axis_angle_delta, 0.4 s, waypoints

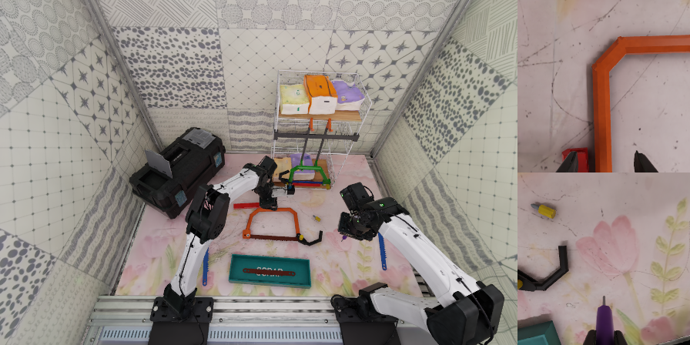R 213 -259 167, 23 -9 -97, -34 -94 1, 14. L 385 -15 59, -1 -43 -90, -100 0 1, 42. Camera -119 62 894, 63 -1 -78, 0 -100 1

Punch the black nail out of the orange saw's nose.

right position: 0.1 0.1 0.0; rotation: 0.90 -0.40 -0.17 0.3; gripper: 0.0
left position: 0.2 -0.2 -1.6; rotation: 0.36 -0.07 0.93 1.5; gripper: 4.2
